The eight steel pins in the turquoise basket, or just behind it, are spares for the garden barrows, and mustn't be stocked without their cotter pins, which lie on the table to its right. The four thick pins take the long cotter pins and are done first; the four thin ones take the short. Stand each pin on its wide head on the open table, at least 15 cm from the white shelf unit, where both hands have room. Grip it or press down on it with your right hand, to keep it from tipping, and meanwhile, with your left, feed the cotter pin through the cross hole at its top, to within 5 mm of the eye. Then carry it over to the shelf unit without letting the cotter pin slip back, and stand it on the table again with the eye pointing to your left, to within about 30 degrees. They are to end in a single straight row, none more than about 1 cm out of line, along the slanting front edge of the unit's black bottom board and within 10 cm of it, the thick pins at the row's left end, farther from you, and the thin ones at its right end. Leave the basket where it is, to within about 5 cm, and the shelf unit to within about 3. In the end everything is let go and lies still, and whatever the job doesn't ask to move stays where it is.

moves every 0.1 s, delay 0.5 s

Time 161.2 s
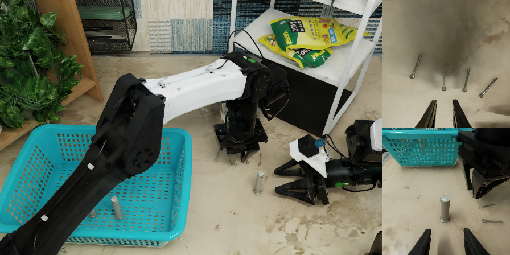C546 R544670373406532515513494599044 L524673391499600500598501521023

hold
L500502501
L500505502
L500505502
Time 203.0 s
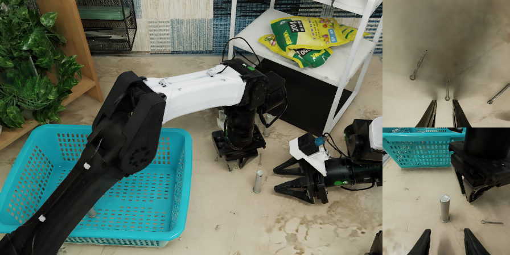C546 R544670374406531514513496599045 L523676389498600500597502525023

L501509498
L501505499
L501505499
L501499500
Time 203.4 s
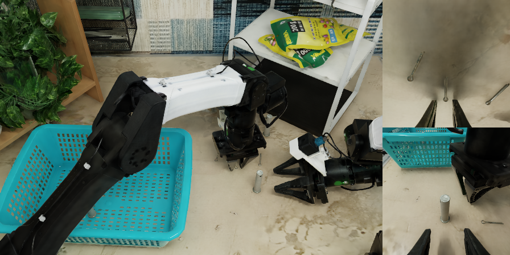C546 R544670374406531514513496599045 L523677389499600500597501525023

L500492501
L500492501
L500493500
L499498499
L499502498
L500504497
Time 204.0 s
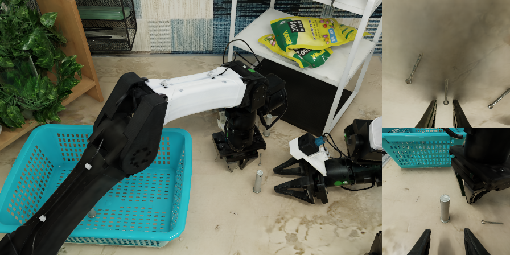C546 R544670374406531514513496599045 L523678389498600500597502525023

L500504497
L500503498
L501501498
L502501499
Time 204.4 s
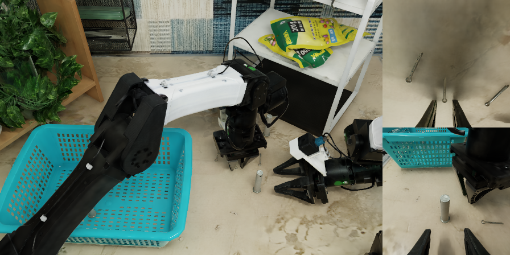C546 R544670374406531514513496599045 L524677390498600500597502525023

L502501499
L501501498
L501500499
L501501499
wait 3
L500503500
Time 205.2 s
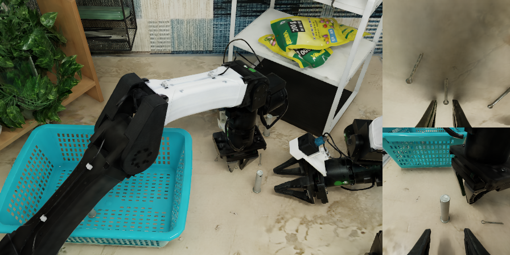C546 R544670374406531514513496599045 L523678389498600500597502525023

L500506500
L500506500
L500505500
L500505500
L500505500
L500505500
L500505500
L500505500
L500505500
L500504500500500500478
L500504500500500500478
L498503498500500501493
L498502498
L498502498
L498502498
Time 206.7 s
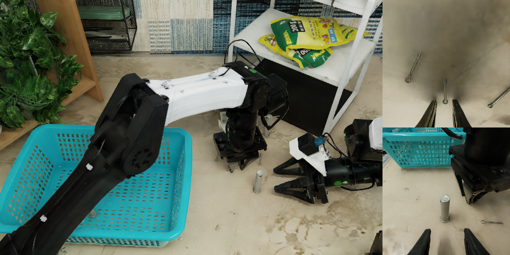C546 R544670374406531514513496599045 L524678389499600501597501525008

L498498499
L498494499
L498487498
L498480498
